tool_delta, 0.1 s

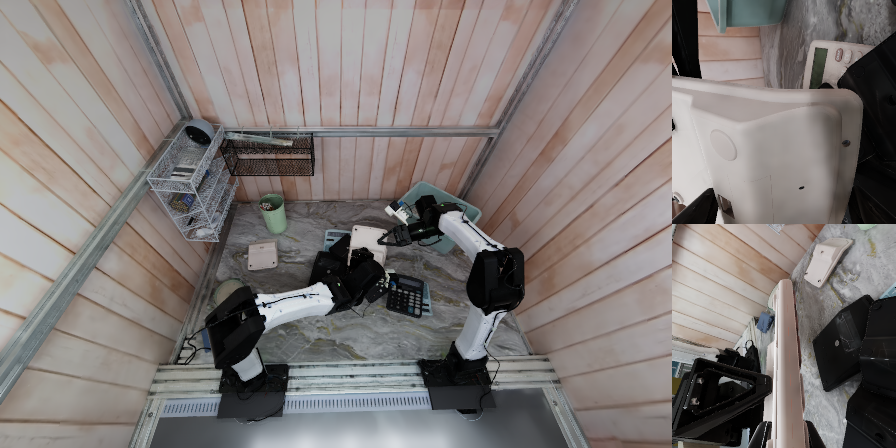R 152 670 474, -94 33 -10, 21 79 58, 16. L 92 713 423, 24 49 84, -8 87 -48, 77. Camera 893, 0 78 63, 100 0 0

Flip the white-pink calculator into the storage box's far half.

R500500500500500500484 L500500500500500500481
